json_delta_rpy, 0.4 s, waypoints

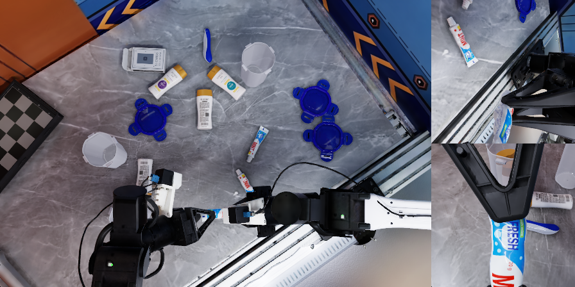R 171 -45 181, 41 74 -53, 87 -49 0, 14. L 199 9 217, -21 -74 -64, -32 -56 76, 45. Camera 216 -34 1023, 12 -8 -99, -56 -83 0

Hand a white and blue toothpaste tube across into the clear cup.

{"right": {"position": {"x": 0.6, "y": -0.3, "z": -0.3}, "rotation": {"roll": -0.1, "pitch": 0.0, "yaw": -0.2}, "grip": 0.15}, "left": {"position": {"x": 1.7, "y": 0.8, "z": -3.1}, "rotation": {"roll": 0.0, "pitch": -0.6, "yaw": 1.2}, "grip": 0.00}}
